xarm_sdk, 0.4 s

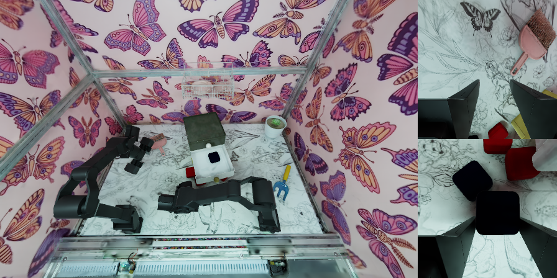R 101 44 53, 40 3 -92, 16 -99 4, 54. L 307 298 107, 32 -1 -95, 87 -38 30, 45. Camera -133 -50 799, 63 0 -77, -1 -100 -1
right.set_servo_cartesian([101.5, 43.6, 52.8, 177.5, -23.4, 10.0])
right.set_gripper_position(534)
left.set_servo_cartesian([307.0, 297.5, 107.1, 162.3, -6.4, 68.4])
left.set_gripper_position(443)

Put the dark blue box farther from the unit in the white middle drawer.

right.set_servo_cartesian([106.7, 54.4, 160.9, 178.0, -20.9, 27.3])
right.set_gripper_position(126)
left.set_servo_cartesian([306.9, 297.7, 107.0, 162.4, -6.4, 68.4])
left.set_gripper_position(446)
